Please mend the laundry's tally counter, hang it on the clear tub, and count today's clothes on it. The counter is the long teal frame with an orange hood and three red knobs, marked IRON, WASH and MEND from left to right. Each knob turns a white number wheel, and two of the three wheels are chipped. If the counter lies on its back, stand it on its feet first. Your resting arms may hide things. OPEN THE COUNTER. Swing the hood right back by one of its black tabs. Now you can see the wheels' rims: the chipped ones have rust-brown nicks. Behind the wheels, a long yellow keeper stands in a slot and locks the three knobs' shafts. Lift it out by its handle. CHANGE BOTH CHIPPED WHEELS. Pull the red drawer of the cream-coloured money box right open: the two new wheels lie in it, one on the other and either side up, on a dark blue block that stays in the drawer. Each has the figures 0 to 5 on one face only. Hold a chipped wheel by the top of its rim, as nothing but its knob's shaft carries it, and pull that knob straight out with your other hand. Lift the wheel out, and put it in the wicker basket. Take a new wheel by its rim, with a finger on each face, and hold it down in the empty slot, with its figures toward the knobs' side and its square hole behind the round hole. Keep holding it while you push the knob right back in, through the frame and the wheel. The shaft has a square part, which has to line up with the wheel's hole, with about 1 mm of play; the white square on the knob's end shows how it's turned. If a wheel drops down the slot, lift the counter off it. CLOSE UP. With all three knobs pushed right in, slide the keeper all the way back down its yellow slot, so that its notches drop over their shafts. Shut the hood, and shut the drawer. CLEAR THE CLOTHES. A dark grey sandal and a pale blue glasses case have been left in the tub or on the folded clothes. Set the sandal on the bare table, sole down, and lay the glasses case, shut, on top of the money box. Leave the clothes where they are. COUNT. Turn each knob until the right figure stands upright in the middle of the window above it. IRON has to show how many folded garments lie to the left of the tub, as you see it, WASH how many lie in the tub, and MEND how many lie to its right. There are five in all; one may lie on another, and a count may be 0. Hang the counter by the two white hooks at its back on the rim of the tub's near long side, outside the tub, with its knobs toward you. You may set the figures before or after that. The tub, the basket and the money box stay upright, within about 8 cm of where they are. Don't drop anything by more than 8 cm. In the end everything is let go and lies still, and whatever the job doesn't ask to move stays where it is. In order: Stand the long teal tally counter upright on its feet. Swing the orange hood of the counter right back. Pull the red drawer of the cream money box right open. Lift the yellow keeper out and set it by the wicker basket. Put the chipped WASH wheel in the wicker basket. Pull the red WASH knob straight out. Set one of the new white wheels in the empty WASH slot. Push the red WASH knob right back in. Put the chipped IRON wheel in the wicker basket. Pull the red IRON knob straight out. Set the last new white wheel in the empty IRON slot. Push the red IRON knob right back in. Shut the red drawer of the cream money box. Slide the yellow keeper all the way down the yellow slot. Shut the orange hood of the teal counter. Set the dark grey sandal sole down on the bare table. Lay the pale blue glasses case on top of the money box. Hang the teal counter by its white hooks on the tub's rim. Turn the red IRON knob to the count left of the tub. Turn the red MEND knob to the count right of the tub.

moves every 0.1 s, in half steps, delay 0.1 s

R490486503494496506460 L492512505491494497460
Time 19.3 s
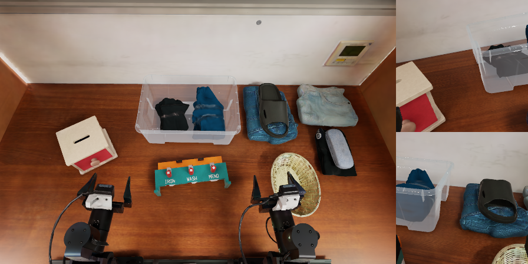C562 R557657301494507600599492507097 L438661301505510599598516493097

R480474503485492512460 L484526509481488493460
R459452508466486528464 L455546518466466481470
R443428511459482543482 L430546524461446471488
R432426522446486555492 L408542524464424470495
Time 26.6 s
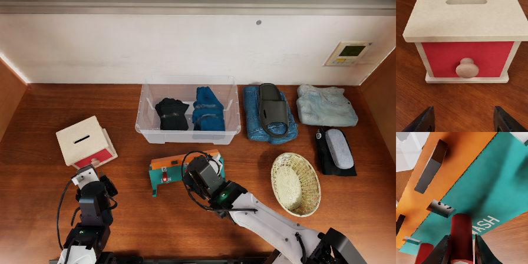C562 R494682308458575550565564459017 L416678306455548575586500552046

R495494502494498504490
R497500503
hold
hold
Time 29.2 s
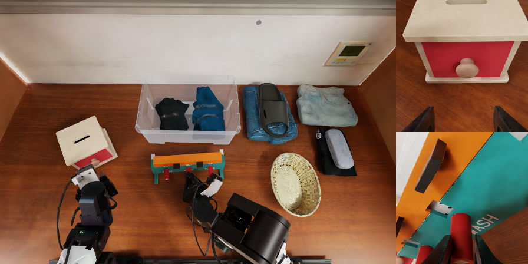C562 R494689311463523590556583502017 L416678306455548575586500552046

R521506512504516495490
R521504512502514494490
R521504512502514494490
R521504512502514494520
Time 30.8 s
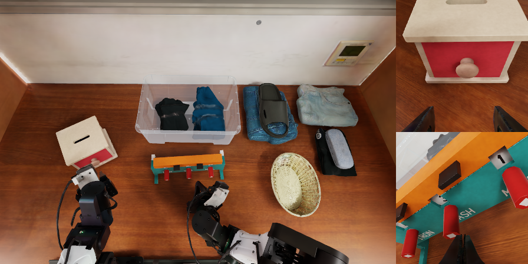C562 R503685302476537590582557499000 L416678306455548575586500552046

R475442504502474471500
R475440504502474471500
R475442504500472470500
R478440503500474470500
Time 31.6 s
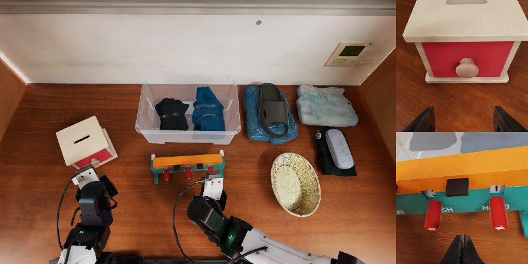C562 R507678302484555582599510513000 L416678306455548575586500552046

R485456499498476476500
R483460500500482487500
R478464501503486499500
R476466502502490507500
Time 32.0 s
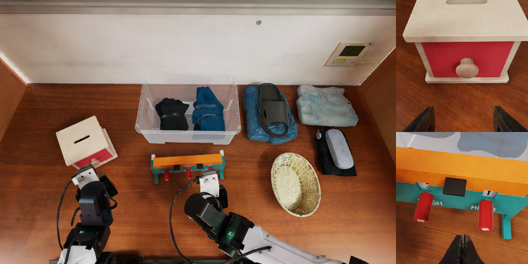C562 R508676302488560579598494520000 L416678306455548575586500552046

R477468500502492511500
R476468502502494513500
R477468500502494513500
R480472501500494511500
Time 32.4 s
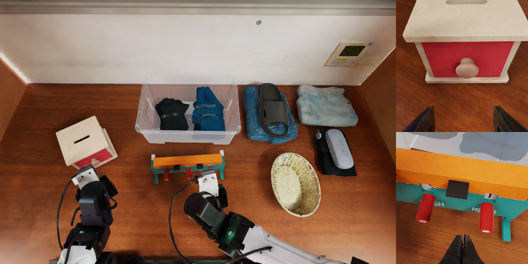C562 R507674302485559580598496521000 L416678306455548575586500552046

R488484498499496508500
R492496497
hold
hold
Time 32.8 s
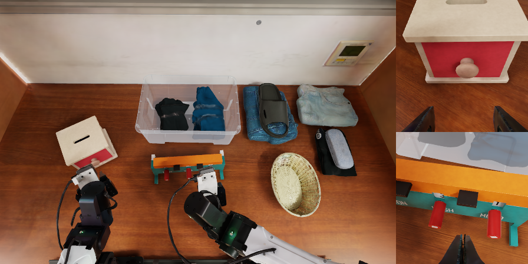C562 R505672302482558579597499523000 L416678306455548575586500552046

hold
hold
R511526500505498498500 L488508515493498495500
R522554499508494496500 L476516530484496492500
R529576498513488494500 L471526551476498485500
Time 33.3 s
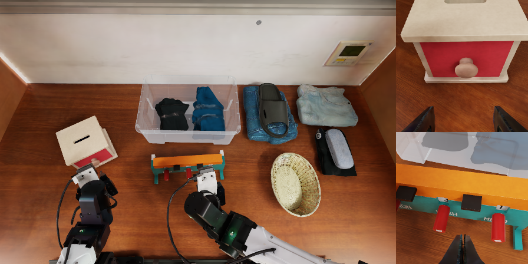C562 R504673303477552582597504524000 L414681309455555570585502553046

R532588499515486488500 L471530564471500479500
R521576506517484489500 L478534560474504478500
R516574508516482486500 L484536550478506479500
R509554516513484488500 L490536535484508486500
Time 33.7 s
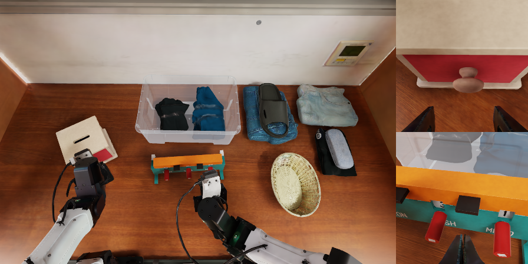C562 R505678306471539587595505529000 L410686317460569561585502553046

R507544517507486488500 L490534526491506490500
R505534508502488488500 L492522516496504494500
R504530506500490489500 L489514517
R502526505497494490500 L486506521504502499500
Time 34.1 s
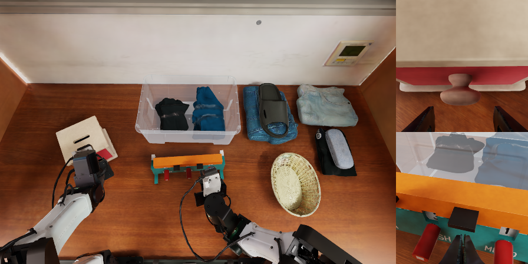C562 R505680311468534588594502534000 L410691320465573558586500551046

R504522508496496492500 L485508518
R501514509498496495500 L487508512
R497508514 L489504507
R495508515 L490500505
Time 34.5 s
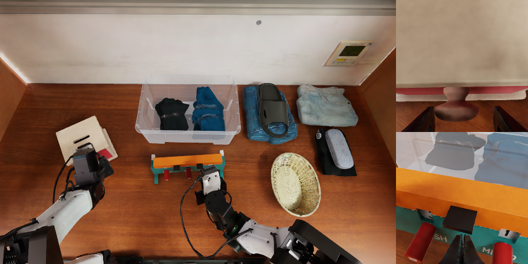C562 R505681312467536588594500535000 L409693323466573559587500550046

R492508516 L488498504
R494506517 L488498504
R498506512 L489498502
R500506506 L490498503
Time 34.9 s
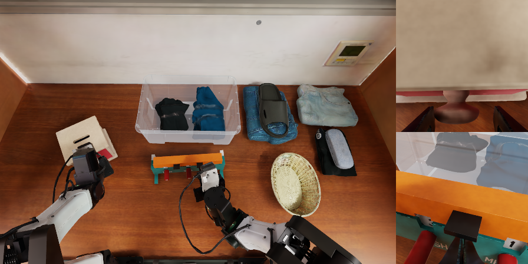C562 R504681314467536587593501535000 L408693323466573560587500550046

R501508503 L493498502
R501508503
R501508503
R501508503
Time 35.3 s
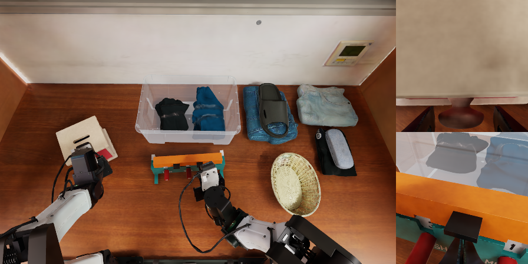C562 R504681315467536587593500536000 L408692323466572560586500550046

R502508501
R502504501
hold
hold
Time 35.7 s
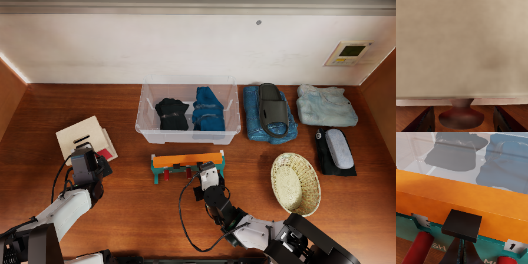C562 R504682315467537587593499536000 L407692323466572560586500550046

hold
hold
R499496502503498503500 L500500500500500500478
R499490504505498504500 L501500503500500500478
R499474504501500503500 L508498490502500501489
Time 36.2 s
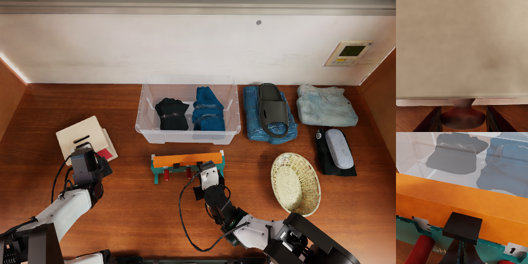C562 R504681316466534588593501536000 L407692323465572560586500551032

R499458502497500503500 L516498478502502501492
R498438512493500502500 L526498465502502501492
R494426523492500504500 L530498451502500501492
R493434531487502502500 L534498448
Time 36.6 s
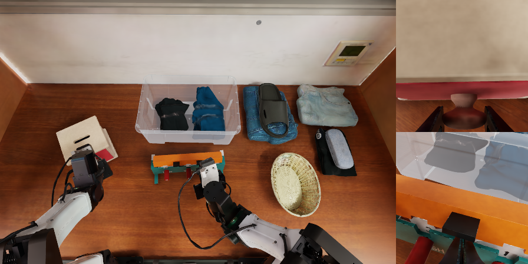C562 R504678317468543584593498536000 L409692320466572560587500550032

R492444533484502503500 L534496448
R493452538484500503500 L534496448
R491458542484500503500 L534496448
R491470543483500500500 L531496450
